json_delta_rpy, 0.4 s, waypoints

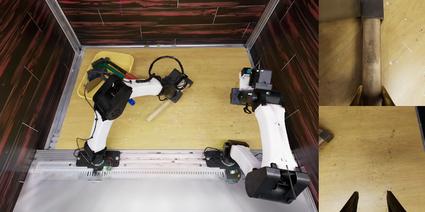R 236 -333 180, 56 -5 -83, -8 -100 0, 39. L 342 -77 24, 35 -35 -87, -70 -71 0, 24. Camera -169 -1 829, 48 2 -88, 0 -100 -2

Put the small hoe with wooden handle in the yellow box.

{"right": {"position": {"x": 0.3, "y": 0.0, "z": 0.2}, "rotation": {"roll": -0.1, "pitch": -0.1, "yaw": 0.1}, "grip": 0.45}, "left": {"position": {"x": 5.5, "y": 40.4, "z": 69.6}, "rotation": {"roll": -0.6, "pitch": 1.6, "yaw": 12.6}, "grip": 0.00}}
